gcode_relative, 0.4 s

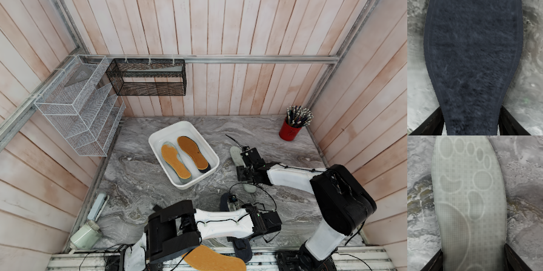R 362 -148 14, 50 6 -86, 13 -99 1, 65. L 114 -71 14, 21 4 -98, 20 -98 0, 62. Camera -51 61 801, 63 -1 -77, -2 -100 0

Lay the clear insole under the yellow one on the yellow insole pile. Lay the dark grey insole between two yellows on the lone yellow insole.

T1 G91 G1 X1.6 Y0.6 Z27.5 A0.0 B-0.2 C0.0 S24.8
T2 G91 G1 X-0.7 Y1.6 Z24.1 A0.5 B0.4 C0.0 S21.5
